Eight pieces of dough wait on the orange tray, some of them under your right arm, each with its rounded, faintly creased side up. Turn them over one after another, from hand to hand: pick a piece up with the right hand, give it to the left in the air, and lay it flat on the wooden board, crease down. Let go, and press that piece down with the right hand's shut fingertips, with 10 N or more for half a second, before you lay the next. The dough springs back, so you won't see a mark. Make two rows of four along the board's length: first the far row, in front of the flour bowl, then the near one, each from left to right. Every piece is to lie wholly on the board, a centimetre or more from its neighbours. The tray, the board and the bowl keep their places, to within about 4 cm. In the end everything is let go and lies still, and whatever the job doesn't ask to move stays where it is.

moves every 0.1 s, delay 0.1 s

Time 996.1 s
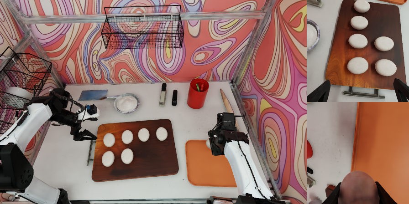C551 R561688339506590542510542410053 L431672350565575508518494402098

R453467517523488515490 L535485492499499477500
R452465518523487516490 L538482492500500475500
R452464518524487516490 L538478493502500474500
R451462518524487516490 L538477494502499473500
R451461518524487516490 L537477495502499473500
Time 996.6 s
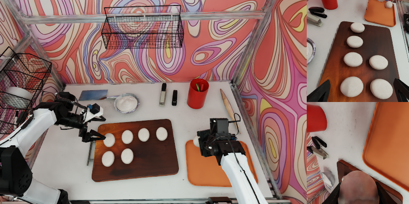C551 R545682340484581557515559421053 L442670348581559507517488402098

R450459519524486517490 L537475496502499473500
R451458518524486517490 L537473498503500473500
R450456518524486517490 L536472498503500473500
R450453517525486518490 L534470498504500473500
R450450517525486519490 L533467499505500473500
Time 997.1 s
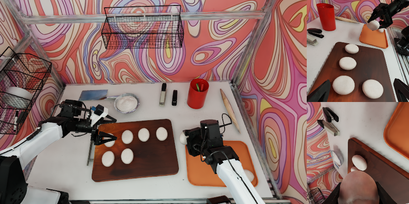C551 R526676342460565564517574435053 L457667346594532509516481403098

R450449516525486519490 L532463499506500473500
R449447515525485520490 L531459499507500473500
R449447514524484520490 L530457498507500473500
R449447513523484520490 L530458497507500472500
R449444511523484521490 L526457497506499474500
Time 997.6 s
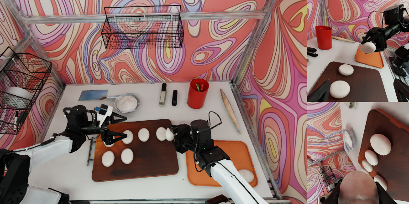C551 R511670345441548564513585449053 L468661345599509509511478403098

R449442509523484521490 L521455497507497475500
R452441507523484522490 L512456496507497479500
R456441506522485521490 L505463497506496484500
R465443504521488519490 L500472498505496488500
R471443502520489518490 L499482499504497492500
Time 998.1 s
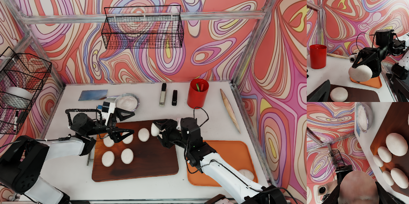C551 R494664347424530558506592460053 L476651345599488508506479402098

R475443501519489517490 L499489500503497494500
R477445500518490516490 L499493500502498496500
R479448500517490515490 L499494500502498497500
R481447499517491514490 L499494499502498497500
R484447499516492513490 L499496499502498498500
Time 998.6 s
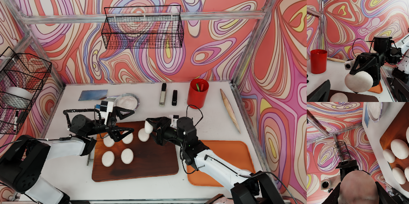C551 R487661348417518553499594466053 L476648345598483509506481402098

R485446498516493513490 L500498499
R485446498516493513490
R486448498516492512490
R488451498515493511490
R490454498514494510490
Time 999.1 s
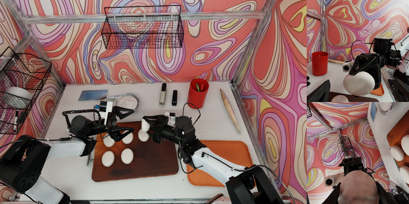C551 R484657348414511549494595469053 L476647345598481511507482402098

R492456497514495509490
R493458497513496508490
R494459497513496508490
R494459497512497508490
R495463498511497507490
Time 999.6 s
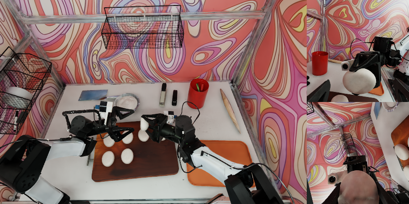C551 R483654348412506547492596472053 L476647345598482511507481402098

R497473497509498505490
R500483498506499503490
R501491498503500502490
R501495499
R501497499
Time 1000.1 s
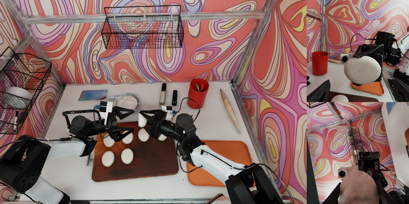C551 R482646348411498545487597480053 L476647345598482511507482402098

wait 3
R500503500
R500503500
R500503500
R500503500
R500503500
R501503500
R501503500 L509497499
R500503500 L518494498
